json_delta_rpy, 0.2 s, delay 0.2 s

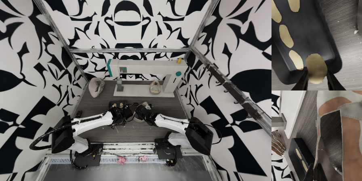R 261 -87 88, 64 30 -70, -55 -46 -70, 5. L 185 65 80, 29 7 -96, -36 -92 -18, 32. Camera -71 -41 802, 62 -5 -78, -7 -100 1

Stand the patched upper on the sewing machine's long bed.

{"right": {"position": {"x": 11.8, "y": -5.2, "z": 3.3}, "rotation": {"roll": 2.0, "pitch": 2.2, "yaw": -1.7}, "grip": 0.00}, "left": {"position": {"x": -6.4, "y": -3.0, "z": 4.5}, "rotation": {"roll": 1.9, "pitch": -4.1, "yaw": -6.9}, "grip": 0.23}}
